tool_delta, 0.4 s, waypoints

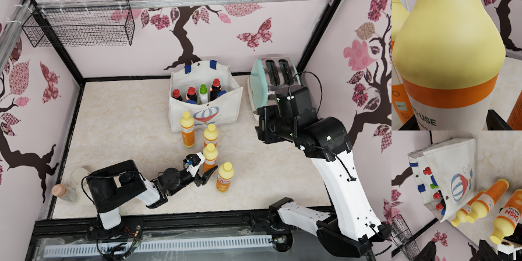R 175 601 380, -31 72 62, 8 67 -74, 46. L 36 844 347, 80 10 59, 59 0 -80, 62. Camera 962, -2 87 50, 100 2 0

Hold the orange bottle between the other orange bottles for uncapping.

R501500500501499500501 L490498500501497500460
